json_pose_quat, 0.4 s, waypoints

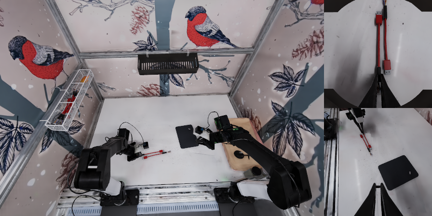R 254 -135 143, 17 68 -71, 97 -26 -1, 12. L 231 218 20, 7 -48 -88, -98 -19 3, 7. Camera -101 73 891, 64 0 -77, -2 -100 -1
{"right": {"position": [0.254, -0.135, 0.143], "rotation": [0.236, -0.735, -0.562, -0.296], "gripper": 0.012}, "left": {"position": [0.231, 0.218, 0.020], "rotation": [0.168, 0.749, -0.614, 0.183], "gripper": 0.007}}

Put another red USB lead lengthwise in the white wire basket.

{"right": {"position": [0.255, -0.133, 0.144], "rotation": [0.234, -0.724, -0.572, -0.307], "gripper": 0.000}, "left": {"position": [0.238, 0.205, 0.067], "rotation": [0.209, 0.767, -0.576, 0.192], "gripper": 0.000}}
